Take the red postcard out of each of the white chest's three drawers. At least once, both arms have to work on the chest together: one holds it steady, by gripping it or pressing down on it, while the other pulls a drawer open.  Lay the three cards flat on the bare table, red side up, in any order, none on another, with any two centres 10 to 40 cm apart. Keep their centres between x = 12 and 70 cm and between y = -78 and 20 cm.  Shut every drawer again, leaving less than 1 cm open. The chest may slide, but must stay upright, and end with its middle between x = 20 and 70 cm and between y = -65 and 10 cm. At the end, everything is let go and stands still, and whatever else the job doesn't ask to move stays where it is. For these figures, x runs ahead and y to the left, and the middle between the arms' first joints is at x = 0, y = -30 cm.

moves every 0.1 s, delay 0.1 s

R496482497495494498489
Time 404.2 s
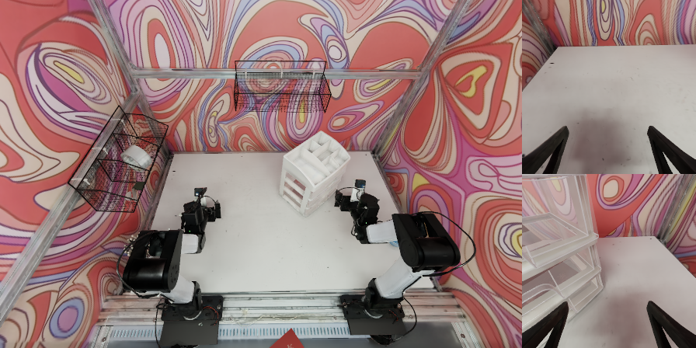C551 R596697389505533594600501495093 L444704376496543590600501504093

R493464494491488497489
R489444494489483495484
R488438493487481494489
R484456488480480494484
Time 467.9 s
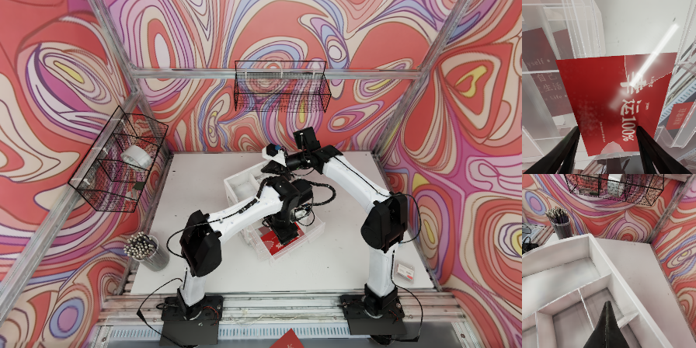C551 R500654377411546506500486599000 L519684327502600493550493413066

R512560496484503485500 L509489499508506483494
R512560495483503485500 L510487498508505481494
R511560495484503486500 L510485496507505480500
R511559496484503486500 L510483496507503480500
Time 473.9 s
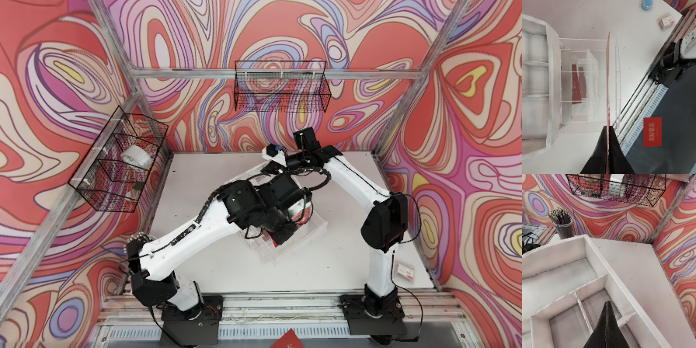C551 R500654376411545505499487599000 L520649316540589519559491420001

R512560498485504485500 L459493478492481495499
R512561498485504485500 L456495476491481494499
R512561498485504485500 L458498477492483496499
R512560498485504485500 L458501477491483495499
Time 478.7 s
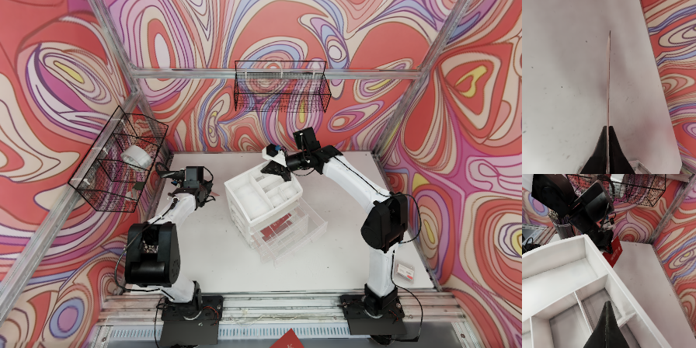C551 R500654376411545505499487599000 L442694387493577564541444572001

R512560498485504485500 L484501547513492493499
R512560498485504485500 L487501536510494494499
R512561498485504485500 L484501533510494494499
R512561498485504485500 L479500534511493494499
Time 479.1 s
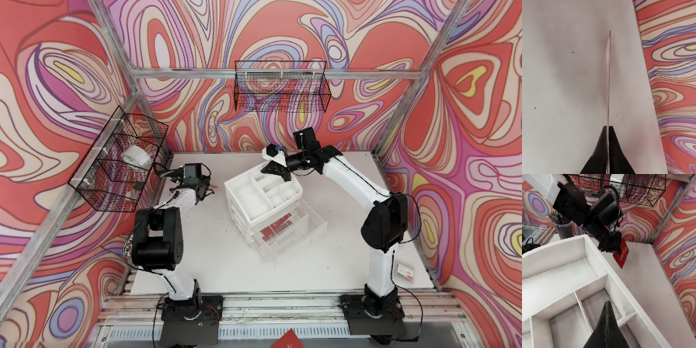C551 R500654376411545505499487599000 L438697397493572569532437570001

R512561498485504485500 L473503540511491494499
R512560498485504485500 L479503530509493496499
R512560498485504485500 L489509519505497498499
R512560499485504485500 L497513511502499500499
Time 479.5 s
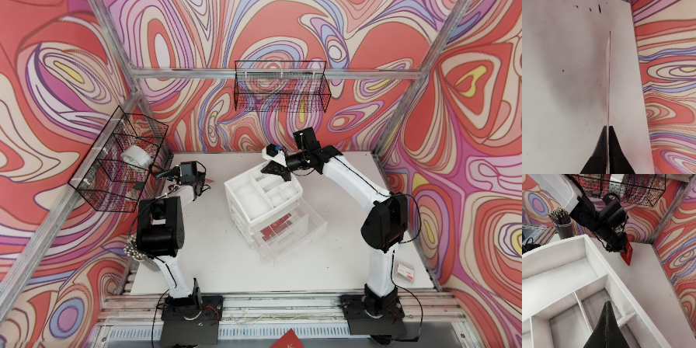C551 R500654376411545505499487599000 L431701406490568572524431568001

R512561499485504485500 L500521510
R512561498485504485500 L501527509499500500499
R512560498484504485500 L502519508500500500514
R512560498485504485500 L501508506501500500505
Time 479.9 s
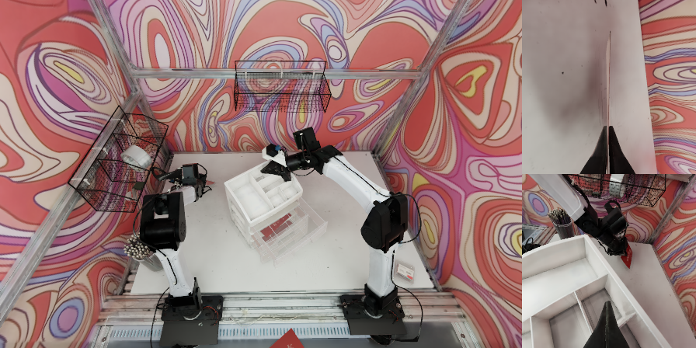C551 R500654376411545505499487599000 L431708408490569572523432569002

R512560498485504485500 L498502501503501500513
R512560498485504485500 L497502496504501500508
R512560498485504485500 L495509488503501500516
R512560498485504485500 L494514480501501501509
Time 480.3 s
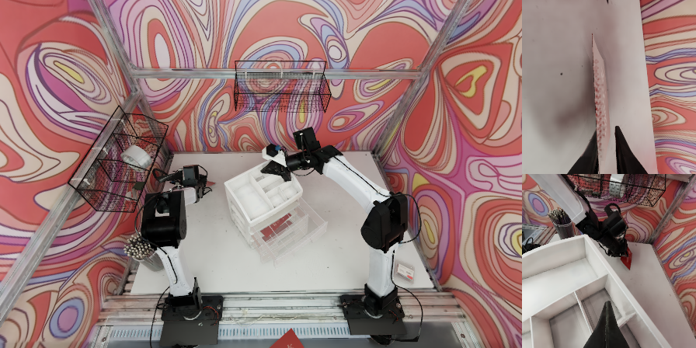C551 R500654376411545505499487599000 L431710408490568573523430568018

R512560498485504485500 L491511477501501501505
R512561498484504485500 L490504478
R512561498484504485500 L490498474501502501500
R512560498485504485500 L490497469498502501500
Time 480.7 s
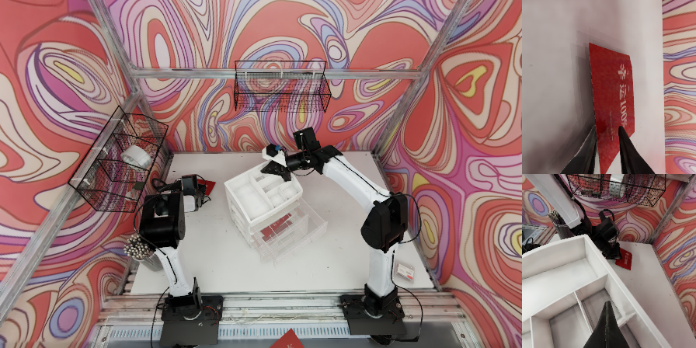C551 R500654376411545505499487599000 L429717400491570571523432570024

R512561498485504485500 L493497475498502501500
R512560498485504485500 L492476478500501501490
R512561498484504485500 L491455479502501501490
R512561498484504485500 L493458483502501501495
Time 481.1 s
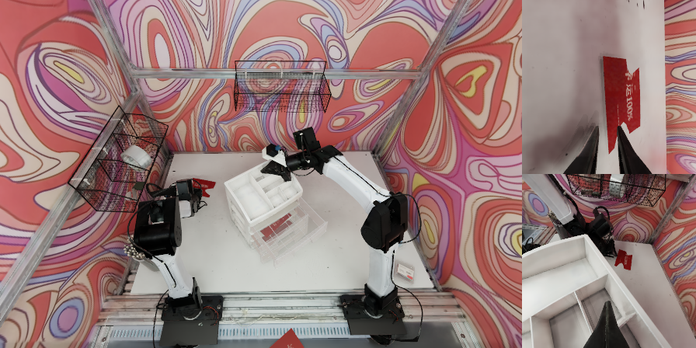C551 R500654376411545505499487599000 L426714394490570571522432570018

R512560498485504485500 L495474487
R511560498485504485500 L500501489496502501500
R511561498485504485500 L502513489494502500500
R512561498485504485500 L501510491495501500500
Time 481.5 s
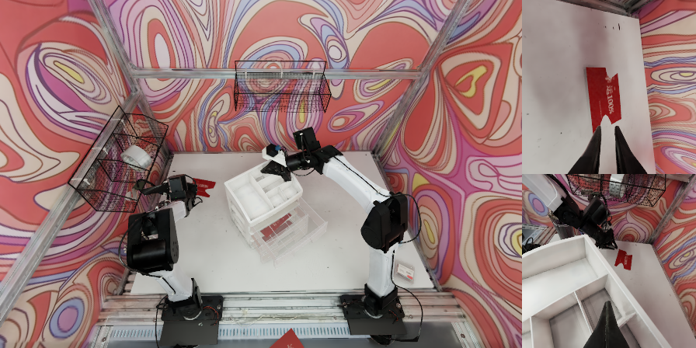C551 R500654376411545505499487599000 L424703392489566574523429566015

R512561499484504485500 L501509492496501500500
R512561499484504485500 L500508493497501500500
R512560498485504485500 L500506495
R512560498485504485500 L499503497
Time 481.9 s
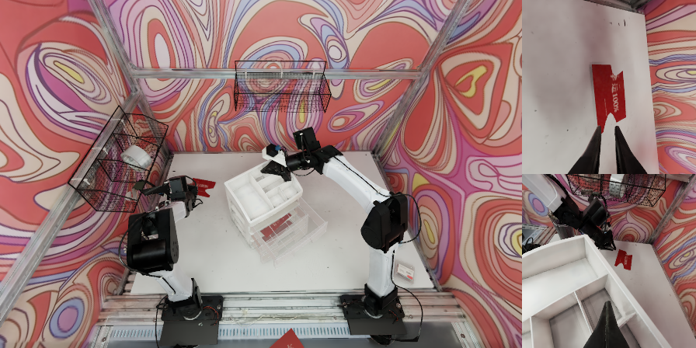C551 R500654376411545505499487599000 L425705390490568572523431568015

R512561498484504485500
R512561498485504485500
R511560498485504485500
R511560498485504485500
R512561498484504485500 L507496491497501504500
R512560499485504485500 L513494482494503507500
